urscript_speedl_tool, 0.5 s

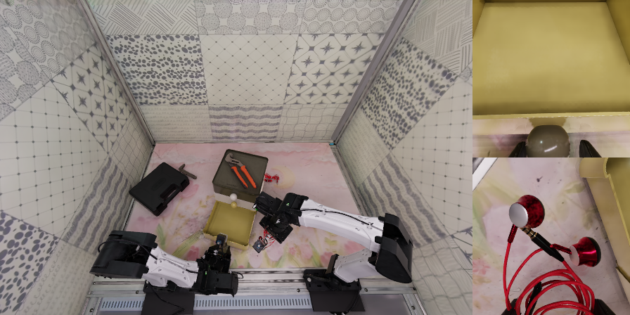R 137 762 252, -8 100 6, -71 -10 70, 54. L -56 845 212, 25 59 77, 95 -1 -30, 41. Camera 878, 0 77 64, 100 0 0

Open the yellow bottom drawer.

speedl(in_tool([0.000, 0.000, 0.000, 0.00, 0.00, 0.00]), a=5) # right
rq_move(141) # right
speedl(in_tool([0.000, 0.000, -0.001, 0.01, 0.01, 0.00]), a=5) # left
rq_move(139) # left
